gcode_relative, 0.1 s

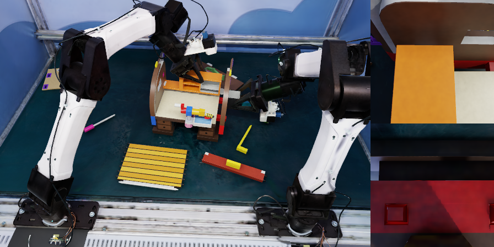R 340 -168 104, 13 85 -52, -99 15 0, 40. L 394 -53 155, -10 -68 -72, -99 14 0, 38. Camera -296 -34 686, 67 3 -74, 4 -100 0

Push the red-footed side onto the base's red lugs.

T1 G91 G1 X0.1 Y1.9 Z0.0 A0.0 B0.0 C0.0 S0.0
T2 G91 G1 X0.0 Y0.0 Z0.0 A0.0 B0.0 C0.0 S0.0
